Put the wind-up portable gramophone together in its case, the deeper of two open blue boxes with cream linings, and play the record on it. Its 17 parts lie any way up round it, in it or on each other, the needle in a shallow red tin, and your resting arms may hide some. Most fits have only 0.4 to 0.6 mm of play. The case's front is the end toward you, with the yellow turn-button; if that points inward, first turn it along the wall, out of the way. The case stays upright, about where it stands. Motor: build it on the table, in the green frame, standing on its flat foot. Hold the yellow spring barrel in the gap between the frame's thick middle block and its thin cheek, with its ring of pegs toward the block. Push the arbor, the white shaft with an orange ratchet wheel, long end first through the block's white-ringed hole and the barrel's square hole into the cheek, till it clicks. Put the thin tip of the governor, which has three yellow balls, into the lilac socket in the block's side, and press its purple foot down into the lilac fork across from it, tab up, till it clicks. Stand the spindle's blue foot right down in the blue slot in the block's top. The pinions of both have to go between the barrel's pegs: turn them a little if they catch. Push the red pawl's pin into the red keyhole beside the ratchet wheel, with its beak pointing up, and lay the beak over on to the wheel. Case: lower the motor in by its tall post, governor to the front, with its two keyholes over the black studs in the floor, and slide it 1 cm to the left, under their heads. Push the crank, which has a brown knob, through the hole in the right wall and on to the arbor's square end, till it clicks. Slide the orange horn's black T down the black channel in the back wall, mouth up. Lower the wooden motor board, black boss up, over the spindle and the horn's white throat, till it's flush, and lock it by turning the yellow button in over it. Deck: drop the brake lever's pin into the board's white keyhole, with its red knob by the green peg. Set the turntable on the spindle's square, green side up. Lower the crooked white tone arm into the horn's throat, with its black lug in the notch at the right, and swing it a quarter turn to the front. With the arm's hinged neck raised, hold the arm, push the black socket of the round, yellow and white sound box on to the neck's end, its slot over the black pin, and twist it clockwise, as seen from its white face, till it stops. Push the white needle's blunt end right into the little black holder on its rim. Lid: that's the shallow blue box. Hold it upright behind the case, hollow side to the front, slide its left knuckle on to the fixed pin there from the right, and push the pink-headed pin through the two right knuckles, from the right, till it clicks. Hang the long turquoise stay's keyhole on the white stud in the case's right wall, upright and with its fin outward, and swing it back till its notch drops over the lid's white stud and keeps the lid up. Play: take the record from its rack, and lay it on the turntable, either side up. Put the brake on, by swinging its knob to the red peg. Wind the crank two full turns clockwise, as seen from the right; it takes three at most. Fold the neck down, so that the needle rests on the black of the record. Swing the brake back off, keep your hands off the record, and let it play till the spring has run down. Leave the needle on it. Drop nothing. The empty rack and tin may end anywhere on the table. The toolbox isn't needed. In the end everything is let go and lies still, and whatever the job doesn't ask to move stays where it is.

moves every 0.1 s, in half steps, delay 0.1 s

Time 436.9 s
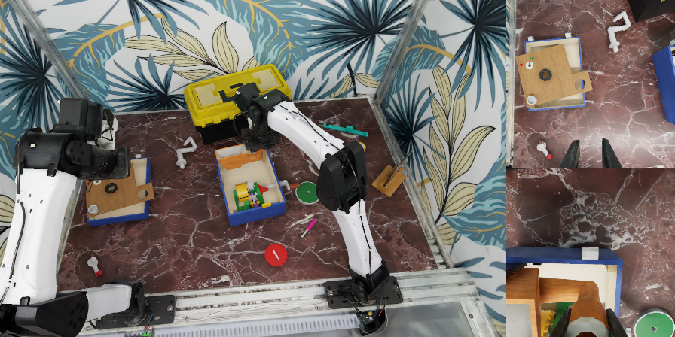C556 R500687400492597525596501528030 L421646355497589545599498510022

R508512503
R508512503
R508512503
R508512503
R506510502
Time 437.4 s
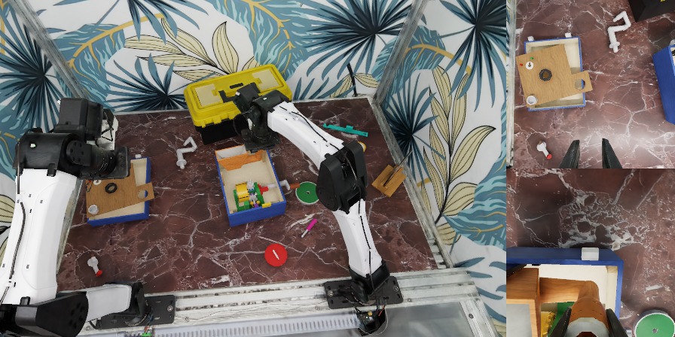C556 R500688400492597525596501528030 L421646355497589545599498510022

R506506502
R504504502
hold
hold
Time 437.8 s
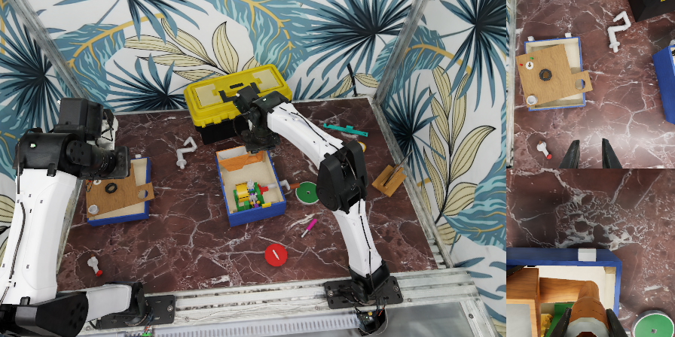C556 R501689400493597525596499528030 L421646355497589545599498510022

hold
R500506500
R498510500
R498514502502500498490
R496516500
R496514502
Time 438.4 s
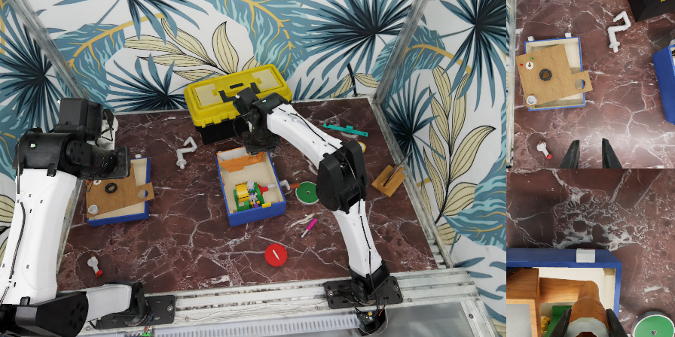C556 R501691400494597525596498528030 L421646355497589545599498510022

R498512502
R498512500
R498512500
R500500500
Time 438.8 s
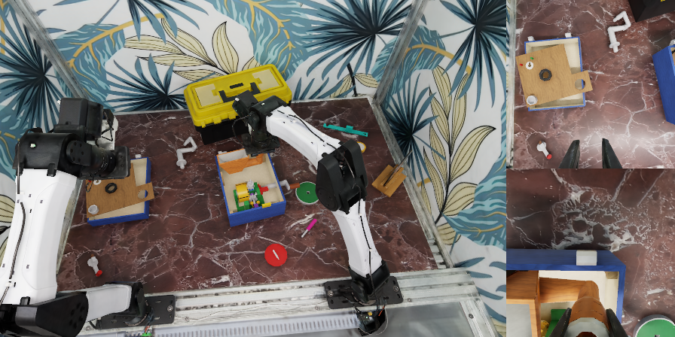C556 R501693400495597525596498528030 L421646355497589545599498510022

R500500500500500500490
R500496500
R500496500
R500500500
R498506500500500498490
R498512500
R498516500
R498522500
R498526500
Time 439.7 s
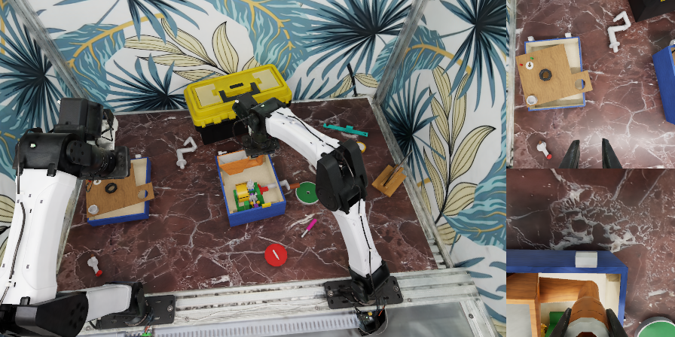C556 R501695400495597525596498528030 L421646355497589545599498510022

R498530500500502496490
R500500500500500500490
R500500500
hold
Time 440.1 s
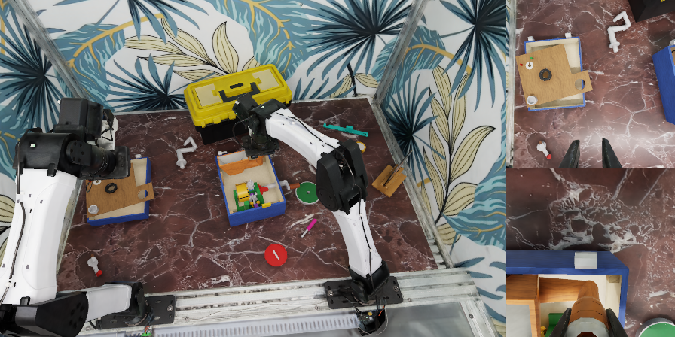C556 R501695400495597525596498528030 L421646355497589545599498510022

hold
R500500500500500500514
R500500500500500500509
R500500500500500500508
R500502496
R501502492
